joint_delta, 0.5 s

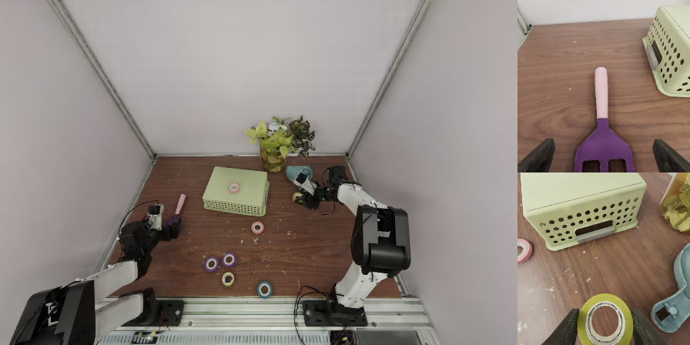R joints -7 103 68 -32 -43 -58, 406 -232 94, 35 65 -67, 88 -48 -1, 48. L joints 11 69 9 32 14 9, 313 328 70, 89 -7 -45, -9 -100 -3, 92. Camera -53 -65 796, 65 1 -76, 0 -100 -1

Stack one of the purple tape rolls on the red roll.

R436559548611469574456 L387278565079453536494
